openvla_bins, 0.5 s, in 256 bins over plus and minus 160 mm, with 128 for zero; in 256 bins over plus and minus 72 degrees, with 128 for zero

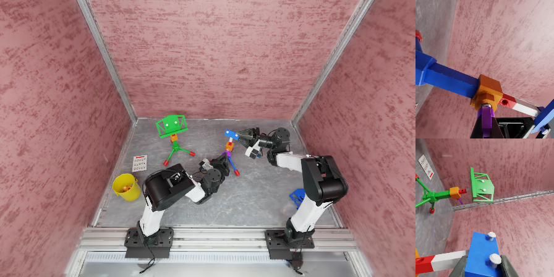R 141 -12 783, -98 -19 6, 11 -74 -67, 33. L 89 85 837, 38 -72 58, -37 -70 -61, 7. Camera 863, 3 -63 -78

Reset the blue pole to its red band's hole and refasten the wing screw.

128 130 128 127 127 126 68 124 132 125 128 128 128 0
